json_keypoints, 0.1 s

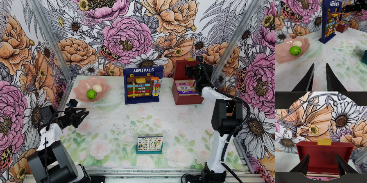R 635 -316 242, 99 7 -15, 8 -100 3, 69. L 316 328 177, 70 -62 -35, -66 -75 0, 26. Camera -140 58 887, 65 -2 -76, -1 -100 2
{"right": {"points": [516.8, -324.3, 259.8, 631.7, -271.1, 240.4, 638.6, -360.2, 243.3]}, "left": {"points": [231.8, 402.8, 219.0, 300.8, 311.2, 177.0, 331.2, 345.5, 177.2]}}

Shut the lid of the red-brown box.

{"right": {"points": [520.5, -324.9, 272.0, 637.1, -272.6, 261.8, 642.7, -362.8, 263.5]}, "left": {"points": [231.9, 402.8, 219.2, 300.8, 311.0, 177.2, 331.6, 345.7, 177.4]}}
